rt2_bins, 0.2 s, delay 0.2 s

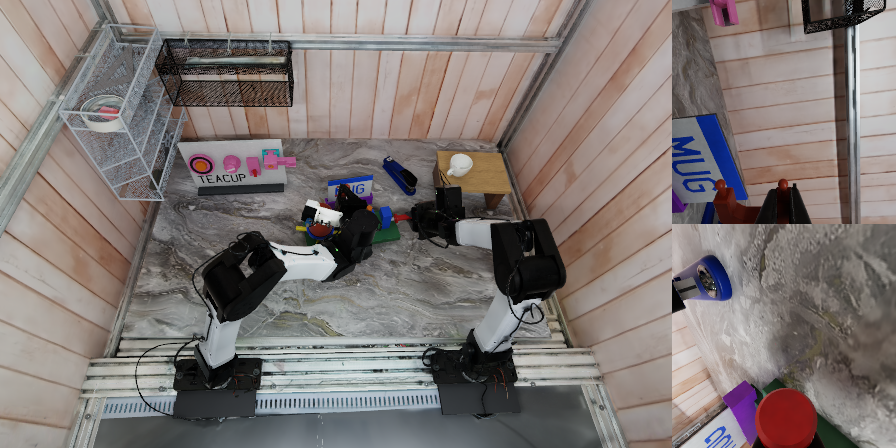R 421 -202 42, 61 38 -70, -71 -12 -69, 16. L 394 1 208, 99 15 -4, 6 -15 99, 8. Camera -180 50 950, 54 -3 -84, -3 -100 2

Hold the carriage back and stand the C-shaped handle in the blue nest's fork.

0 128 128 128 128 128 128 255 128 128 119 131 129 128 255
